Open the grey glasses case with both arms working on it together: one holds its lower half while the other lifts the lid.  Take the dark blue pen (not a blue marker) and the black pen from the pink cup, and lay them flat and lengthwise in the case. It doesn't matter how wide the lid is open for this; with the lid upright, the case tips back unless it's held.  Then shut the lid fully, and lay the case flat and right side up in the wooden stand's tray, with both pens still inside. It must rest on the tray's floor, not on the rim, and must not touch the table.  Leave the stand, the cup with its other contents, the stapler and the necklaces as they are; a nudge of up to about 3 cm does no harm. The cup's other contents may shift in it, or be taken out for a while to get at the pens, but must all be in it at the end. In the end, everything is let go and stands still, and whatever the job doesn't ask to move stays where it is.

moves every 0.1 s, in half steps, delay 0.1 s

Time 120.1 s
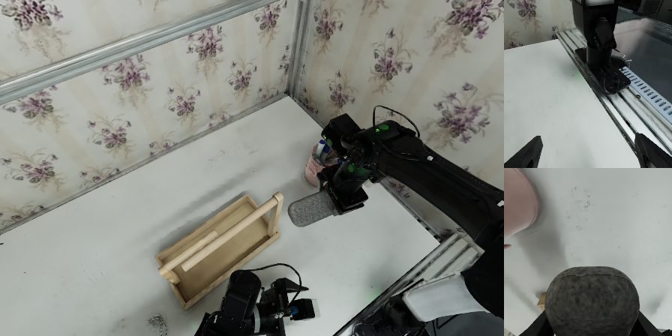C558 R547657324487599498540504408065 L531666260591539511512500401090

R467476562501482498490
R460482560499482497490
R456486555499482497490
R445496546499480497490
R432502533499478497490
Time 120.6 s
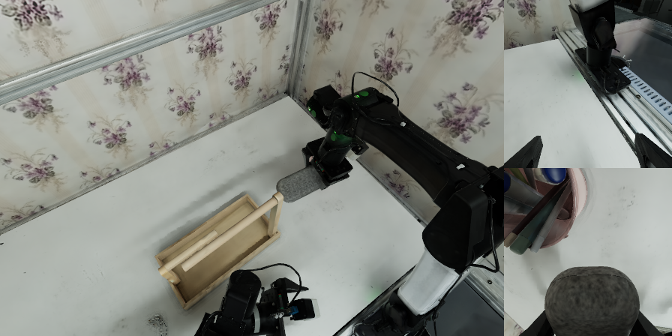C558 R539653339487599499546505412065 L531666260591539511512500401090

R427506525499476497490
R421512516499476497490
R422518507499478497490
R423520501499478497490
R421524490498478496490
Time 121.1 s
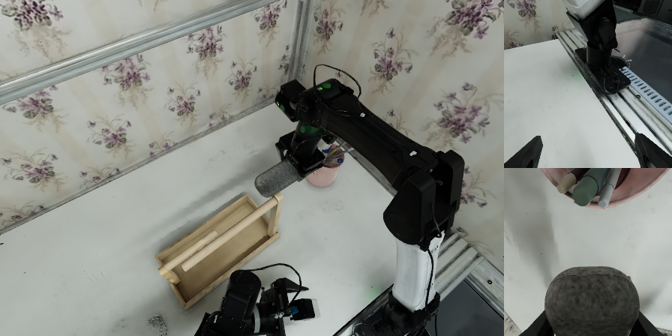C558 R523656343488599497558504419065 L531666260591539511512500401090

R420526485499476497490
R425526481499478497490
R427528470499476497490
R428530464499476497490
R432530461499476497490
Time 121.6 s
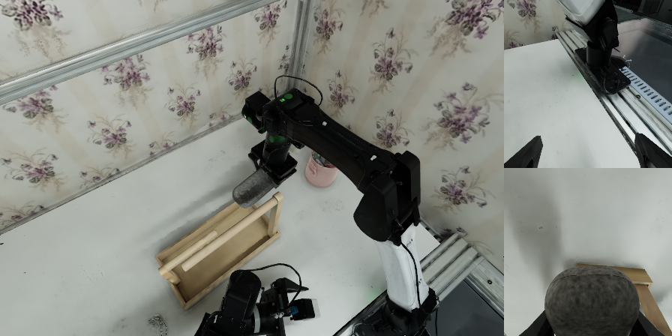C558 R508661338490599494569503427065 L531666260591539511512500401090

R435532454499474497490
R437532446498474499490
R455524459500480500490
R460526458500480500490
R469530456498480499490
